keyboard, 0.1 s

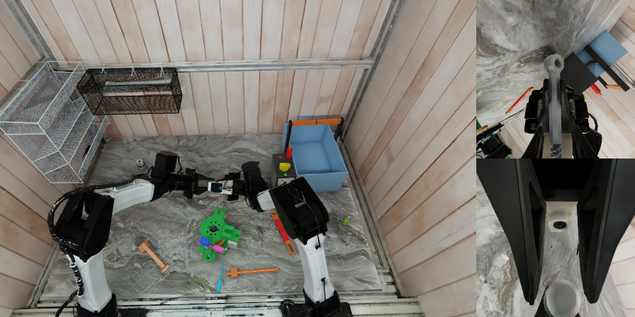R -109 829 551, -86 33 38, 10 -62 78, 11. L -123 792 527, 86 46 23, 13 -63 77, 28. Camera 903, -2 78 63, 100 3 0

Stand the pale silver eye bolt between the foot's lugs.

R> d1 s2 k1 q1 l1 x11 L> a8 f2 s7 i6 e4 j2
